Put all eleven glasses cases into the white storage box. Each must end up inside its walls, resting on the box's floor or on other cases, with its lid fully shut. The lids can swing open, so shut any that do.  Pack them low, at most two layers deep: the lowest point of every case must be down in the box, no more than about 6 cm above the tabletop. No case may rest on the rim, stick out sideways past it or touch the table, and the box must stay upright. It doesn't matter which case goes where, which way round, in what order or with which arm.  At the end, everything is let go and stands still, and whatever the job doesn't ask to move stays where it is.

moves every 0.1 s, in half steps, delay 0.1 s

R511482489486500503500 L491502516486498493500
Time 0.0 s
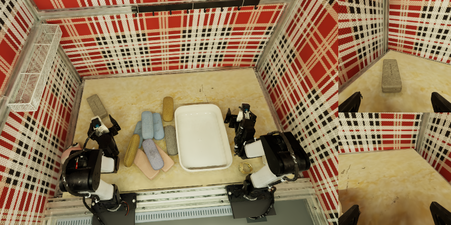C559 R586717385521520596598494480092 L418710374452508587587494548092

R519464479470500506500 L482502529471498488500
R528448472459502508500 L473498543461496482500
R526456469451500511500 L471506546453496479500
R523506457433496510500 L474538541441498475500
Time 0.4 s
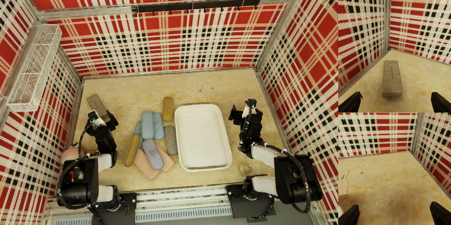C559 R590704384523524594597495478092 L415706379451516585586494551092

R521538445421496511500 L476558533434500472500
R519538441423496514500 L476554529434498472500
R517524441429494514500 L478550529436498470500
R518516439435494514500 L481550525438498470500
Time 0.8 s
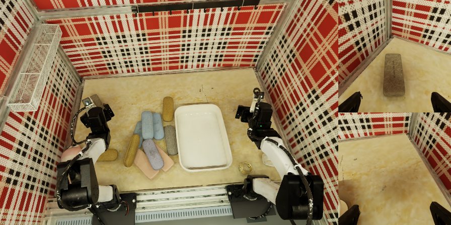C559 R595702380522551583597493478092 L410707388452542577585497553092

R516516439435494512500 L479546521438496470500
R514524439435492512500 L479546517440496470500
R514526439437492514500 L481544517442494469500
R516522437439494514500 L481550513442494469500
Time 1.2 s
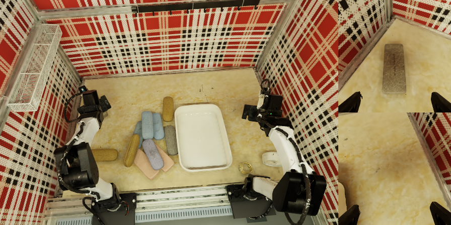C559 R600702375519573565598493479092 L406710395458566563584501555092

R514516439441494515500 L481554513442494469500
R503510452457492512500 L481558509444494469500
R494506464471492508500 L484558503448494471500
R488504471484492507500 L490550491455494475500
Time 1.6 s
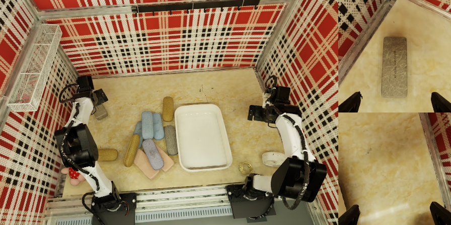C559 R604704370516587546598493481092 L402716403467583544582503556092

R489498481492494506500 L495544484467494482500
R492494492496496504500 L499538480477496487500
R494490496 L497530486484496491500
R496490498 L494526494488496493500
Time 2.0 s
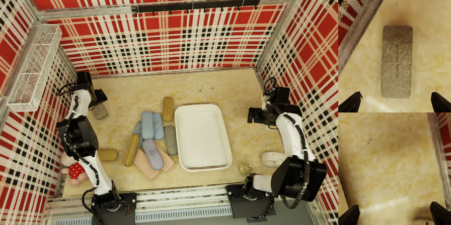C559 R603705368513590542598493483092 L401722403473591531582505557092

R498494500 L490520499492496496500
L490518501494496496500
L490518501494496496500
L490518503494496496500
